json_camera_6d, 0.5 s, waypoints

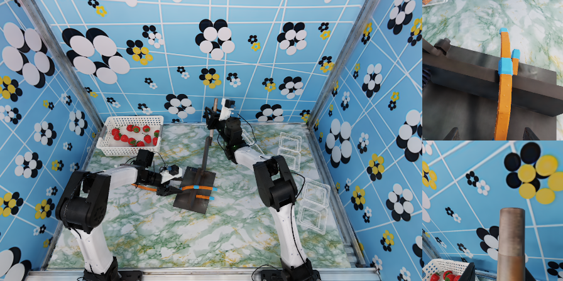R -3 -135 967, -48 -74 47, 77 -9 64, 35. L -132 190 930, 84 31 45, 6 77 -64, 55. Camera 909, -1 -62 -78
{"right": {"position": [-0.003, -0.135, 0.967], "rotation": [0.424, -0.670, -0.610, 0.766, -0.095, 0.636], "gripper": 0.035}, "left": {"position": [-0.132, 0.190, 0.930], "rotation": [0.542, -0.560, -0.626, 0.057, 0.768, -0.638], "gripper": 0.055}}

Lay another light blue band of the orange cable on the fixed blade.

{"right": {"position": [-0.003, -0.135, 0.967], "rotation": [0.424, -0.669, -0.610, 0.766, -0.095, 0.636], "gripper": 0.036}, "left": {"position": [-0.112, 0.198, 0.928], "rotation": [0.501, -0.557, -0.662, 0.020, 0.772, -0.635], "gripper": 0.055}}
